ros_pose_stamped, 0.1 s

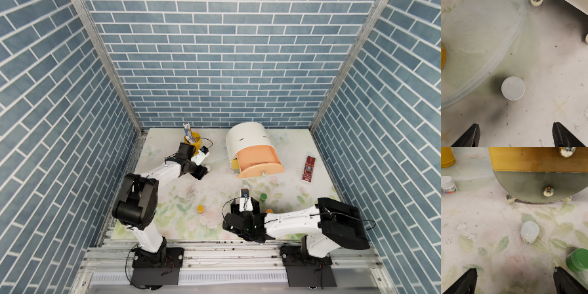R 209 -56 92, 89 0 -47, 5 -100 8, 69. L 392 147 81, 44 -39 -80, -66 -75 0, 68. Camera -128 59 881, 64 -2 -77, -1 -100 1
right_pose: {position: {x: 0.2093, y: -0.0563, z: 0.0920}, orientation: {x: 0.855, y: 0.041, z: 0.516, w: 0.025}}
right_gripper: {position: 0.0695}
left_pose: {position: {x: 0.3917, y: 0.1468, z: 0.0811}, orientation: {x: 0.889, y: -0.336, z: 0.292, w: 0.111}}
left_gripper: {position: 0.0676}

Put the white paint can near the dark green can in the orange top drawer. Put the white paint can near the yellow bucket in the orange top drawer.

right_pose: {position: {x: 0.2204, y: -0.0643, z: 0.0829}, orientation: {x: 0.835, y: -0.015, z: 0.550, w: 0.019}}
right_gripper: {position: 0.0696}
left_pose: {position: {x: 0.3940, y: 0.1471, z: 0.0820}, orientation: {x: 0.889, y: -0.332, z: 0.296, w: 0.112}}
left_gripper: {position: 0.0689}
